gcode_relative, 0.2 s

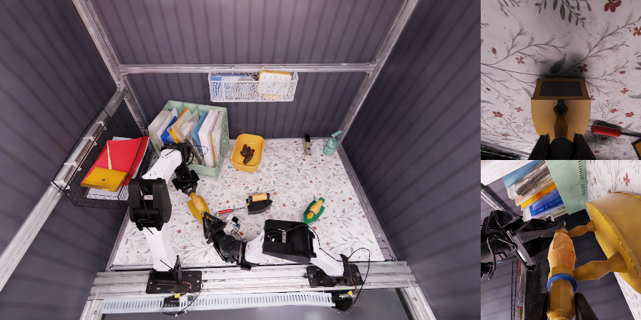R 215 191 102, 82 57 0, -20 30 -93, 20. L 336 266 103, -17 -10 -98, 54 -84 -1, 20. Camera -118 57 883, 63 -2 -78, -4 -100 0

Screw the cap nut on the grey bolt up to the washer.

T1 G91 G1 X0.1 Y-0.5 Z-0.4 A-0.2 B-0.1 C-0.1 S8.8
T2 G91 G1 X0.0 Y0.0 Z0.0 A0.0 B-0.1 C-0.2 S9.7
